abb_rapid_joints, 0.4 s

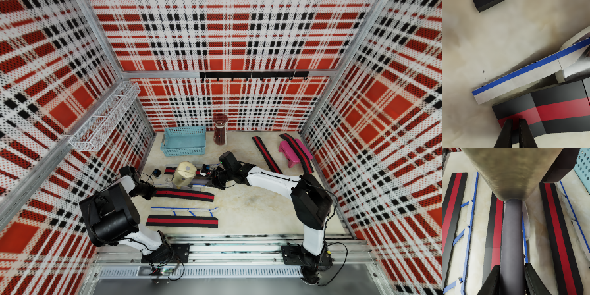R joints 47 114 81 -14 -29 -28, 291 130 114, 4 76 -64, 100 -7 -2, 24. L joints 34 96 50 -34 14 60, 277 442 20, 28 -10 -95, -45 -89 -3, 6. Camera -43 58 798, 64 1 -77, 1 -100 0
T_ROB_R: MoveAbsJ [47.5,114.3,80.7,-14.3,-29.1,-27.5], vmax, fine, tool0;
T_ROB_R: g_MoveTo 24.0;
T_ROB_L: MoveAbsJ [34.1,95.9,50.1,-33.8,14.3,60.0], vmax, fine, tool0;
T_ROB_L: g_MoveTo 5.9;

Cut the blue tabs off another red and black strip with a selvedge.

T_ROB_R: MoveAbsJ [48.2,115.7,82.4,-13.5,-28.4,-27.5], vmax, fine, tool0;
T_ROB_R: g_MoveTo 0.0;
T_ROB_L: MoveAbsJ [33.9,96.5,48.9,-35.4,14.0,60.4], vmax, fine, tool0;
T_ROB_L: g_MoveTo 41.6;
